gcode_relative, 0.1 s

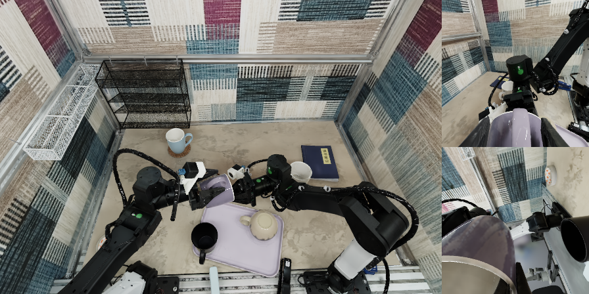R 217 43 212, -28 96 -4, -21 -11 -97, 6. L 217 70 312, 31 -95 -7, -95 -31 -6, 55. Camera -120 60 883, 63 -1 -78, -3 -100 -1

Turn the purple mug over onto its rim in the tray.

T1 G91 G1 X0.3 Y0.3 Z-0.3 A-0.1 B0.1 C-0.2 S0.0
T2 G91 G1 X-0.6 Y-0.1 Z0.3 A0.0 B0.0 C0.0 S12.3
